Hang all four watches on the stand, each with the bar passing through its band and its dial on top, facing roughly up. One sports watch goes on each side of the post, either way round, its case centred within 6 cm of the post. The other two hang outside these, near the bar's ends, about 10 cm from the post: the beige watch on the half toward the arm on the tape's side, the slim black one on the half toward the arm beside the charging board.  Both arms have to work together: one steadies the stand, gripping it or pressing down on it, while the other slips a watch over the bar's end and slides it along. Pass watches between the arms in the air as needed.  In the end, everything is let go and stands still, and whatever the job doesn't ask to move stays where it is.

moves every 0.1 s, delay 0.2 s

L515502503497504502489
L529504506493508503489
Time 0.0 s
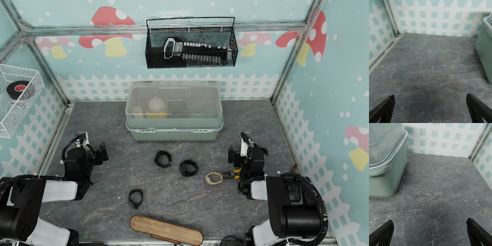C551 R561698377505539592599489500094 L402696376482537591598501519094

L541504507491511505478
L543504507490511507483
L536507503489509508491
L534509499488509509483
L534509497487509509484
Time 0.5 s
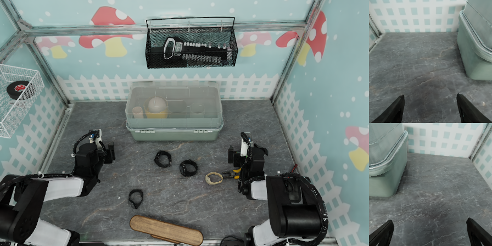C551 R561698377505539592599489500094 L418696379495543590600505504068

L533509496488509509491
L535509494488509510484
L535510491488509511484
L533509490489509511491
L533508489489509511492
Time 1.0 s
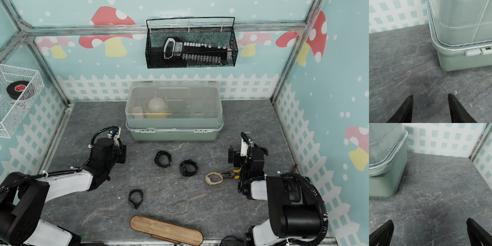C551 R561698377505539592599489500094 L434697378504554584598513488038

L533507488489509511492
L532506488489509511500
L533506485490509512500
L532505484490509513500
L531506483490509513500
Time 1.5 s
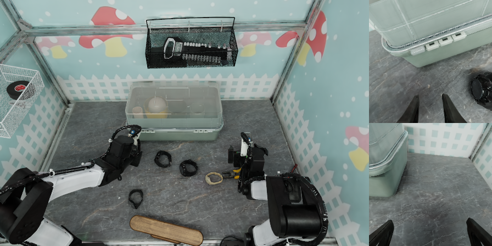C551 R561698377505539592599489500094 L453696373511564576593520469031

L530504483491509514500
L529503482491509515500
L528503482492508515500
L527503481493508516500
L523504482494507516500
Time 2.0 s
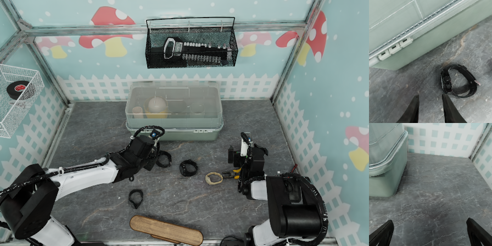C551 R561698377505539592599489500094 L468695368514571569585527455031

L519505484495507515500
L513504487496505513500
L507509492497503511500
L503513496498502510500
L501515498499502508500
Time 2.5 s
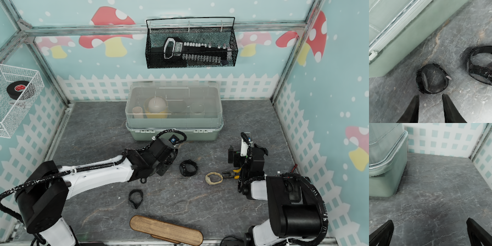C551 R561698377505539592599489500094 L479695362512576563576534444031

L501513499499501507500
L502509500500501506500
L503508501500501505500
L504508501501501505500
L504508502501501504500
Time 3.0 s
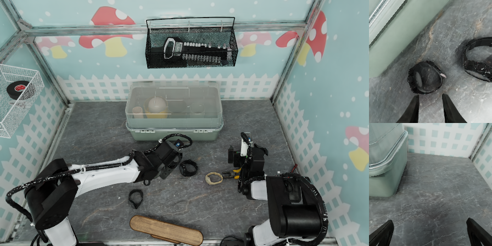C551 R561698377505539592599489500094 L480700361509579561572537442031

L503506502501501504500
L502502503
L502499504
L502498504
L501499504
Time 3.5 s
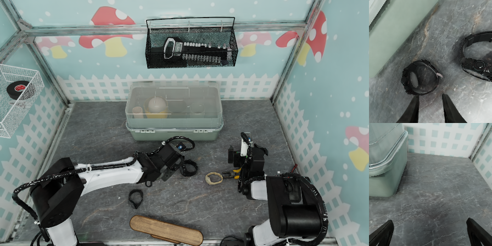C551 R561698377505539592599489500094 L481702360508579560571538440031

L501499504
L500500503
hold
hold
hold
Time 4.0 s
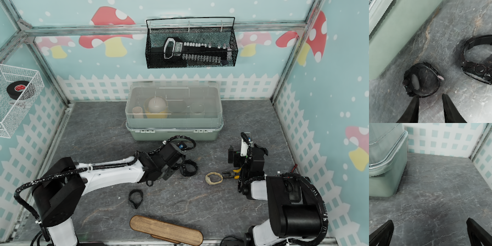C551 R561698377505539592599489500094 L481702361507578562570540441031

hold
hold
L502510501
L503520503
L503519503
L503520504500501500500
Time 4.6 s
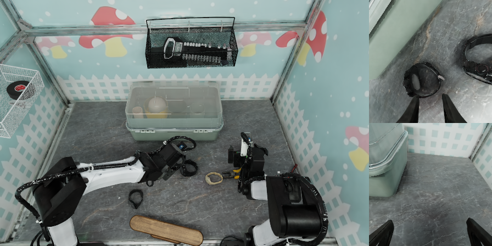C551 R561698377505539592599489500094 L482704362507579561570540441031

L501519505
L501520505
L499517502
L498515502
L498513502
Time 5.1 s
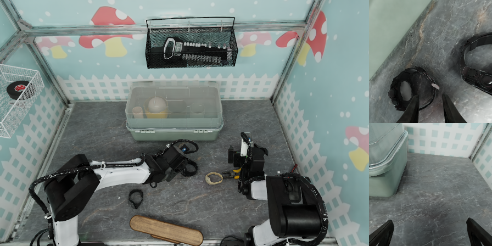C551 R561698377505539592599489500094 L483711363507579561569541440031

L498514502
L496516502
L495516502499500500500
L495515502
L495513502
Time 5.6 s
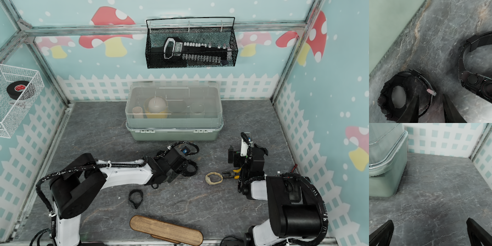C551 R561698377505539592599489500094 L484714364507578562569541440031

L495510502
L494508501
L494507501
L494507500
L493507500
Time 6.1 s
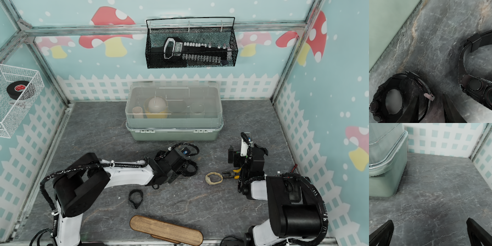C551 R561698377505539592599489500094 L485715365508578562568542440031

L494506499
L498504499
L501502499
hold
hold
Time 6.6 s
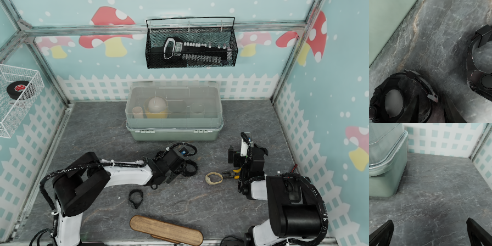C551 R561698377505539592599489500094 L483717365507578562569541440031

hold
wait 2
L500500500500500501495
L500500500500500501495
L500499500500500501492
L500499500500500500492
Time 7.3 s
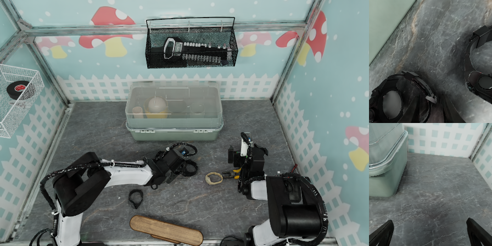C551 R561698377505539592599489500094 L483718365507579561569541440025

L500498500500500500492
L500498500500500500492
L500498500500500500492
L500498500500500500493
L500499500500500500495
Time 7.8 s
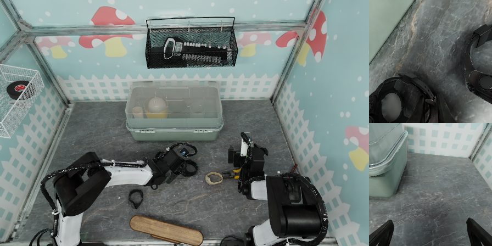C551 R561698377505539592599489500094 L483718365507579561569541440013

L501499499500500500495
L501499499500500500495
L501499499500500500495
L501499499500500500506
hold
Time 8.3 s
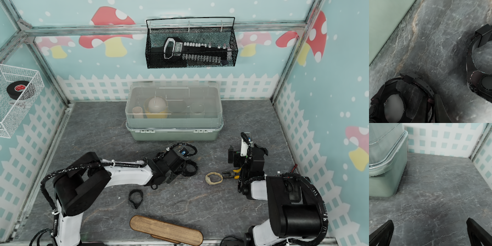C551 R561698377505539592599489500094 L483718365507578562569541440008

R487500502496493497500 L500487500
R475499504492487494500 L500476500
R465496505489481492495 L501466496502504502500
R458489505489477491495 L503456494504507502500
R458489500488476490492 L505453488508513505500
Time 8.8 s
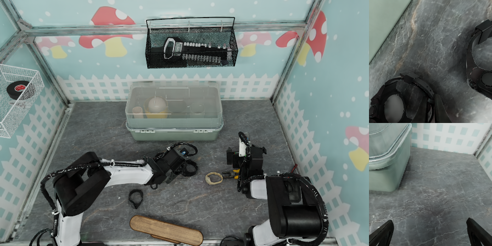C551 R557699378499545589599486508092 L482716364504580559567542439008

R458493494486476490493 L506457483510517508500
R459494488485476490492 L504465479512520511500
R461493484485475490495 L497473477513521514500
R462490480485475490493 L493477478513521516500
R463489478486475491495 L495474481515521515500
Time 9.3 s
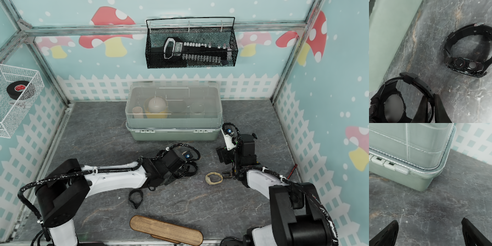C551 R540694378479560577589478541079 L484704354511577563545553428008

R464487475486474491494 L498471483516521513500
R466486472486474491500 L498470483516521512500
R468484470486474492495 L497470484516521511500
R469482469486474492500 L496471484516521511500
R470482467487475493500 L496472483517521511500
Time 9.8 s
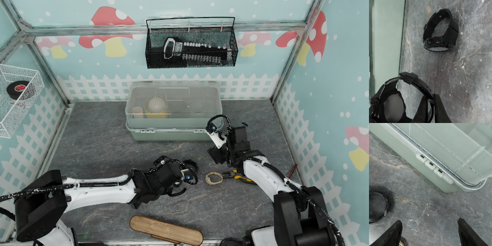C551 R528688371466573559570477568070 L482698344516572568511567426008

R471483466486475494500 L496472483517521510500
R472486464486476495500 L496473482517521510500
R473488464486477496500 L496473483517520509500
R474488463486477497500 L496473482518520509500
R474487463487478498500 L496474481518520509500
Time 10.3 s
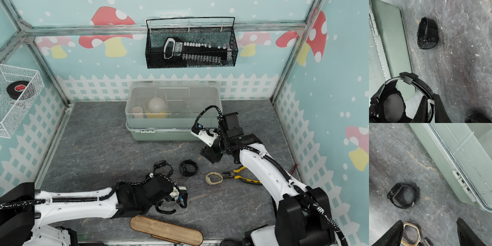C551 R518680364459581542549481585069 L480693335525566571482575436008

R475485463488479499500 L495476481519519509500
R475484462488480500500 L495476481519519508500
R476482462488481501500 L494478482520519508500
R476482462488482502500 L494478482520518508500
R476480460488481502500 L495480487517514506500
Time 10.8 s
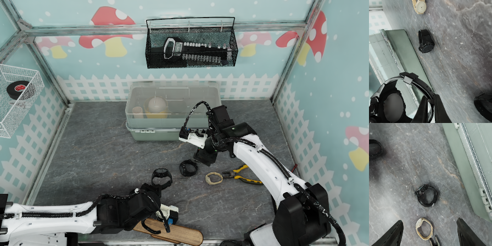C551 R509674354453585523527489596069 L477688325536558573454579459008

R475479457488480503500 L497483491514510503500
R480482463489484503500 L498486497511506500500
R481482461489484503500 L500489500508503498500
R482482459488484503500 L501489502505500497500
R481480459488484503500 L502489503504499495500
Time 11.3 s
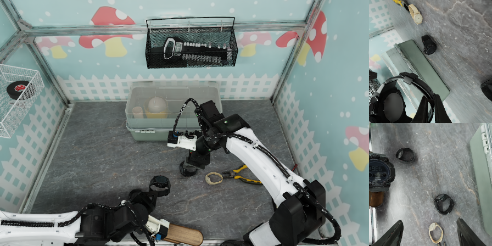C551 R499666342448585504506499600069 L475685320543553573441578479008

R485483464490486503500 L502489503503499494500
R487489468490489502500 L503489503503499494500
R488495471491491502500 L502491502503499495500
R488498474492492502500 L501494502502499496500
R489498477493493502500 L500497501
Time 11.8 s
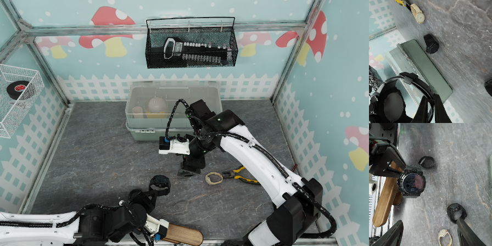C551 R493661333446584491492506600069 L476683321544549575443580481008

R491498480493494502500
R492498482493495501500
R493499483494496501500
R493498483494496501500
R493497483494496502500
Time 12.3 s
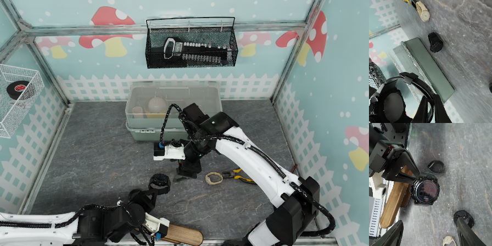C551 R491662329446583486487508599069 L476682321545548576445581482008

R495497486494497502500
R496498488494498501500
R498498490495498501500
R498498490495498501500
R498498490495498501500
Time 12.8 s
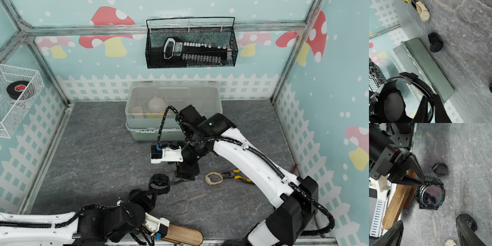C551 R489661327446583484485509598069 L476682321545548576445581482008

R498498491495499501500
R499499492496499500500
R500499494497499500500
R500499497
hold
hold
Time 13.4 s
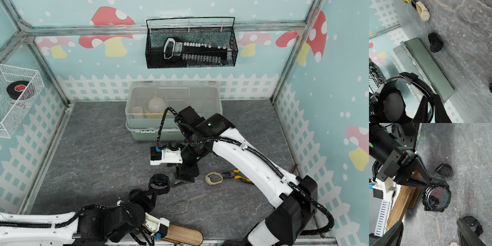C551 R489661324446582480484513598069 L476682321545548576445581482008

hold
hold
hold
hold
hold
